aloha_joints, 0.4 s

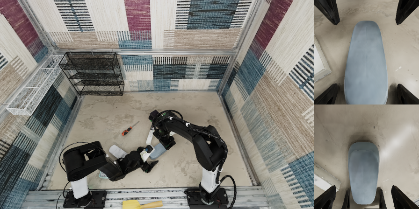R joints 39 105 78 -62 0 91, 265 -98 75, -1 0 -100, -80 -60 1, 83. L joints -60 108 24 53 -6 -3, 212 -25 13, 51 -68 -52, -80 -60 0, 90. Camera -114 -61 890, 64 0 -77, -2 -100 -1
[-1.045, 1.880, 0.414, 0.930, -0.110, -0.052, 0.97, 0.673, 1.829, 1.360, -1.087, 0.003, 1.583, 0.90]

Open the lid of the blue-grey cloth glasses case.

[-1.047, 1.928, 0.413, 0.994, -0.115, -0.047, 0.98, 0.671, 1.827, 1.354, -1.084, 0.005, 1.580, 0.91]
